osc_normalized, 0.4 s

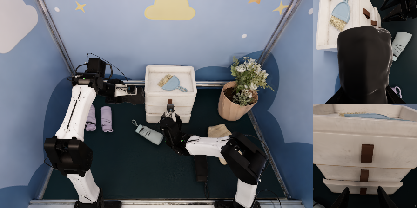R 410 -16 165, 96 0 -27, 1 -100 5, 46. L 422 198 299, 42 -54 -73, -86 3 -51, 47. Camera -116 64 885, 64 -1 -77, 0 -100 1

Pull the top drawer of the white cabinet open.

[-0.017, 0.000, 0.068, -0.005, -0.001, 0.006, 0.01, -0.002, 0.005, -0.008, 0.007, 0.004, 0.005, 0.89]
